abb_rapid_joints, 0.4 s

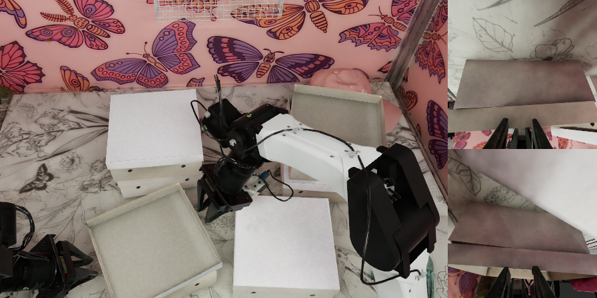R joints 40 118 96 -61 -29 99, 274 27 112, -23 45 -86, -85 -52 -5, 27. L joints 13 46 28 -57 35 -109, 162 239 103, 35 -52 -78, 88 47 7, 27. Camera -117 1 803, 62 -1 -78, 0 -100 1
T_ROB_R: MoveAbsJ [39.7,118.1,96.5,-61.3,-29.0,99.2], vmax, fine, tool0;
T_ROB_R: g_MoveTo 26.9;
T_ROB_L: MoveAbsJ [13.0,46.0,28.0,-57.1,35.0,-108.8], vmax, fine, tool0;
T_ROB_L: g_MoveTo 26.9;

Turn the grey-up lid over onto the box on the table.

T_ROB_R: MoveAbsJ [40.3,119.3,96.5,-61.6,-26.8,102.3], vmax, fine, tool0;
T_ROB_R: g_MoveTo 27.3;
T_ROB_L: MoveAbsJ [13.0,46.4,27.8,-59.3,35.8,-111.2], vmax, fine, tool0;
T_ROB_L: g_MoveTo 27.5;
